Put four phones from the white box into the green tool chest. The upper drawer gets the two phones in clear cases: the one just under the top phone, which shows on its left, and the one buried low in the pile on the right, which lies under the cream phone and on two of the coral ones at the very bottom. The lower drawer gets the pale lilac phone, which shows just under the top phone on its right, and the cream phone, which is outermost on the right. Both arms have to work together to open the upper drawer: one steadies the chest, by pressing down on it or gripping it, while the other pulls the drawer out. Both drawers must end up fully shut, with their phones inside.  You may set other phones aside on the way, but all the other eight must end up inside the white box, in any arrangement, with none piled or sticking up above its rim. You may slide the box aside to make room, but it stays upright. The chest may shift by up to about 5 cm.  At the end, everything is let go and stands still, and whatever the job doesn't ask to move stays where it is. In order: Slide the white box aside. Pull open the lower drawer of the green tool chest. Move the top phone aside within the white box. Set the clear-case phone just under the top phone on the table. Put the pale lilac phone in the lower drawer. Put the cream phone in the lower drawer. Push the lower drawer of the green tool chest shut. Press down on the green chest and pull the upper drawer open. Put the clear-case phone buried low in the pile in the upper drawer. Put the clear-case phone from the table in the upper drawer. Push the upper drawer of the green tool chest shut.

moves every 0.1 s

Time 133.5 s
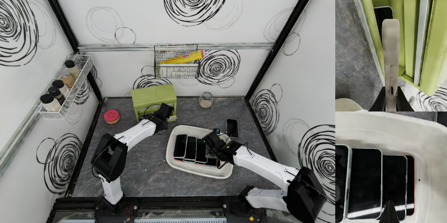C550 R560699344506587548599499488000 L489686390495571571495429570012

L482497515503491504490
L483497514503492504490
L484495513503493504490
L484494513503493504490
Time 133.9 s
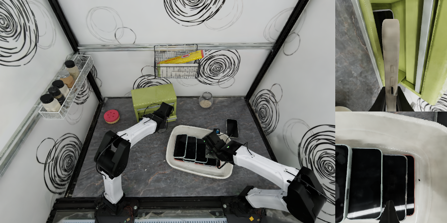C550 R560699344506587548599499488000 L488689393492571570494430571012

L484493513504493504490
L484494513504493504490
L485493510504493504490
L487491509504494503490
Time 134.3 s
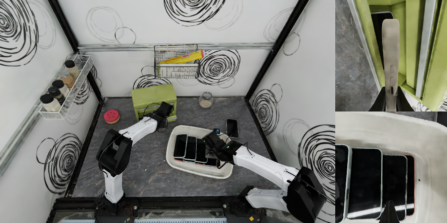C550 R560699344506587548599499488000 L487691395490571569493430571012

L487488507504494503490
L487487507504495503490
L487488506504495503490
L487490505504495503490
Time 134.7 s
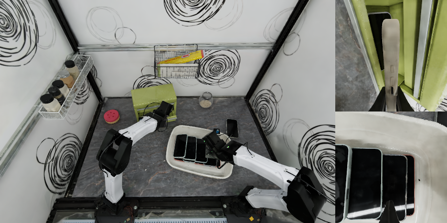C550 R560699344506587548599499488000 L486690396489571570492429570012

L488491504503495503490
L492492503503497502490
L496494501
L498497500
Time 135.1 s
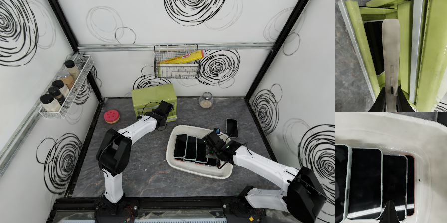C550 R560699344506587548599499488000 L484688397485569571492427568012

L500497499
L501498499
L501498499
L501498499
L501498499
L501498499
L501498499
L501498499
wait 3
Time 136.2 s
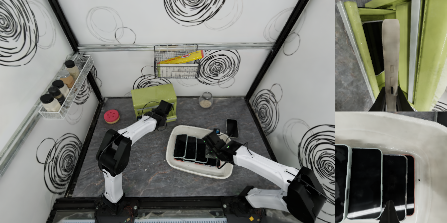C550 R560699344506587548599499488000 L484687397485568572492427568012

hold
L500502499
L500502499
L500503499
L500502499
hold
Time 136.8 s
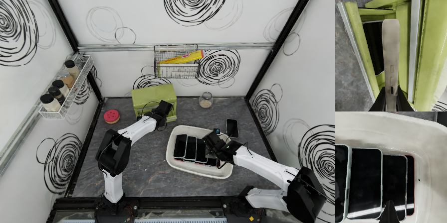C550 R560699344506587548599499488000 L483687397485568572492427568012

hold
hold
R501508506500501500500 L498508509500499499490
R502517513500502500500 L496515518500498498490
R503525519 L494522527500498497490
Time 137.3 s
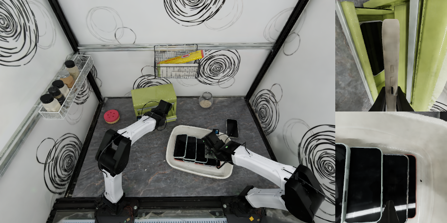C550 R560702345507588547599499487000 L483688399485567572490426567012

R503526521500503501500 L494529530499498498490
R501517519502502502500 L498527525
R499513516503501502500 L502521523
R499512512503500502500 L503514522
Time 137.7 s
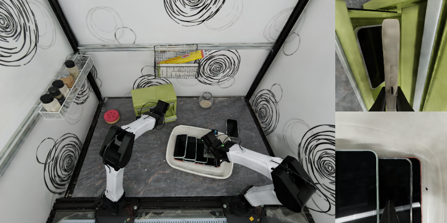C550 R560709349508588546599499485000 L480695404484569571488427568012

R500513510 L503513523
R501510508 L501513518500500498490
R501505507 L501515515
R501501506 L501514514
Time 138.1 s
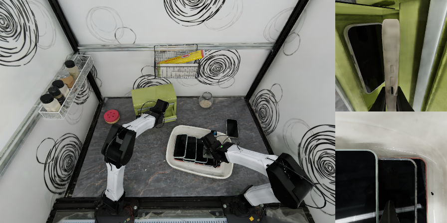C550 R560712350507588547599500486000 L480696407485568571488427567012

R502500505 L501514515
R502500505 L501515516
R503501504 L501515515
R503501504 L501514514
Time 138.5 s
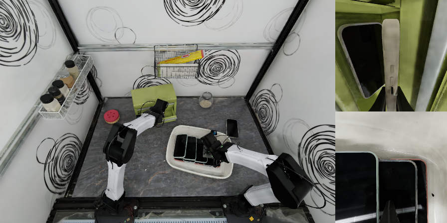C550 R560712350507588547599500485000 L479698410485568571487427567012

R502501503 L502512512
L502510510
L502509509
L502509509
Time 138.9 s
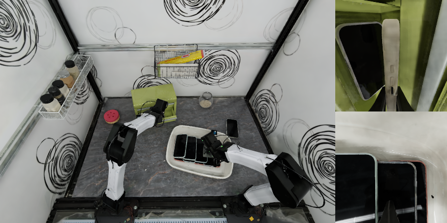C550 R560712351507588548599500485000 L479698410485568572487427567012

L502509508
L502509508
L501509506
L500507503
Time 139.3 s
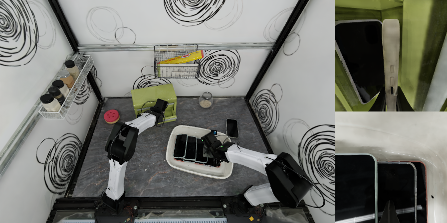C550 R560712351507588548599500485000 L480701412485569571487427568012

L500502502
hold
L501498501
hold
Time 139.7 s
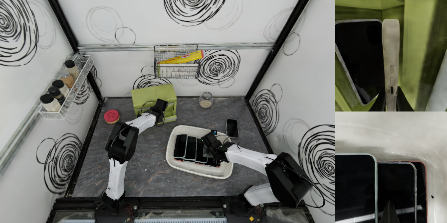C550 R560712351507588548599500485000 L480701412485569571487427568012

hold
L500500500500500500514
L500500500500500500508
L500500500500500500506
L499503498
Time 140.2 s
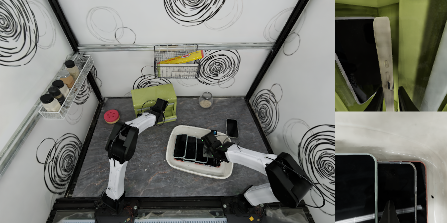C550 R560712351507588548599500485000 L480700413486568572487426566020

L498504497
L499504497
L499504497
R494499501 L499500491
R488500502 L500495486
R483499503 L502488480
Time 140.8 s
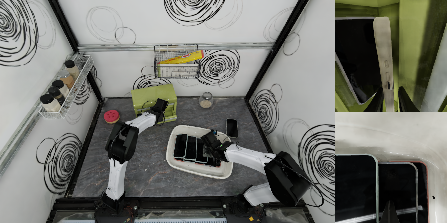C550 R560712352508588547599499485000 L480700413486568572487427567020

R479499503 L502482473
R479499502 L503470467499500501500
R480498501 L505462463500500502500
R480498501 L504464463
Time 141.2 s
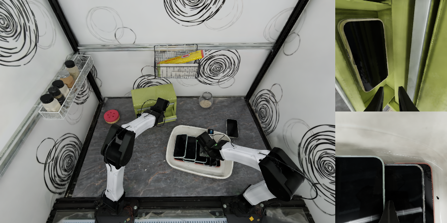C550 R557712352513587548599495484000 L482690407487567573488425565020

R475498502500499504500 L498477456502499504500
R469498503501499506500 L491491450504498506500
R468498503501498507500 L490500454505497506500
R468498503501498509500 L488505465513495503509
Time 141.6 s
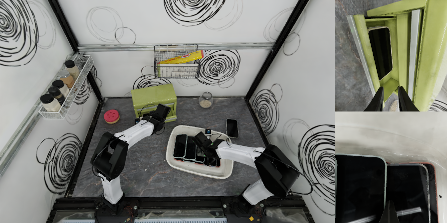C550 R555713353515587548598492483000 L481687393484563576492423563021

R476498502501498508500 L485510473520492500509
R481498502500499507500 L482523482521492500517
R483498502501499507500 L486523495522494500512
R483498502501498506500 L494508505519496499506
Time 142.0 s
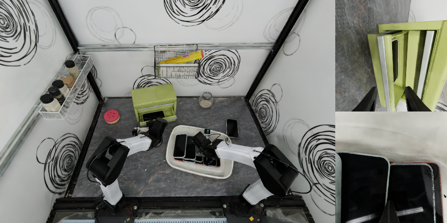C550 R553713353514587548598494483000 L475697387478551583491414550039

R483498502501498506500 L498508511515498499500
R485498502500498505500 L499509512511499500500
R488498502500498504500 L498515510507499501500
R491498501500499504500 L496516504504500502500
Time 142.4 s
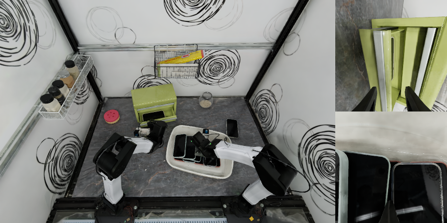C550 R550713353510587547599498484000 L476699391478541589490409540039

R494498501 L494514504
R500498501 L493511504
R506498501 L494512505
R507498501501501497500 L495513504
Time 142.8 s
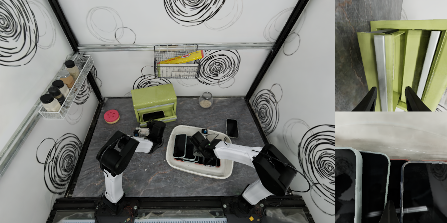C550 R547713353505588547599501486000 L474701394477538589490408537039

R506498501 L497511504
R506498501 L499509506
R506498501 L500507507
R506499501 L501506505
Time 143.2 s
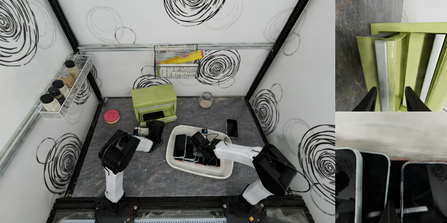C550 R547712353506588547599501486000 L473702396476538589490408537039

R506499501 L501506502
R505499500 L502506500
R504500499 L502506500
R503500498 L502507500
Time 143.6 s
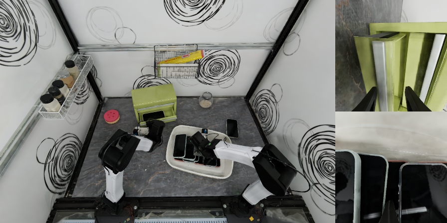C550 R548712353507587548599500485000 L473702396476538589490408537039

R503500499 L502507500
R502500499 L501506499
L501503499
hold
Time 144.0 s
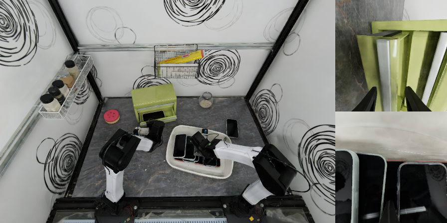C550 R549712353508588548599499485000 L474704396477539589491408538039

hold
hold
L499501499500500500461
L499501499500500500461
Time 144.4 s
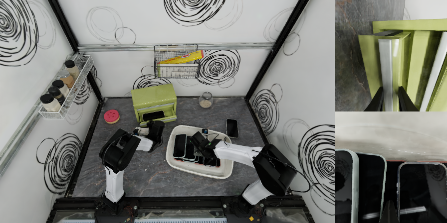C550 R549712353508587548599499485000 L474704396477540589491408539019

L499500500501499500482
L499499499500499500482
L499500499500499500482
R505487498 L497499507
R510473497 L495499515
